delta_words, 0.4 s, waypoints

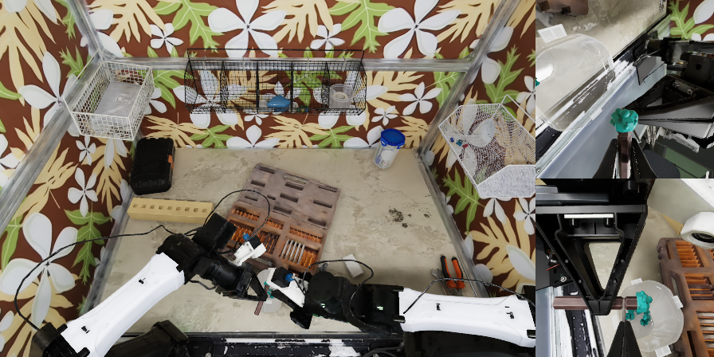R 20 711 219, -77 55 30, 36 0 93, 2. L -18 702 214, 75 60 -28, 56 -80 -21, 10. Camera 885, 0 78 63, 100 0 0

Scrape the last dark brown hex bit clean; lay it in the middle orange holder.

R close 2 L left 1 near 3 tipnear 1 close 10
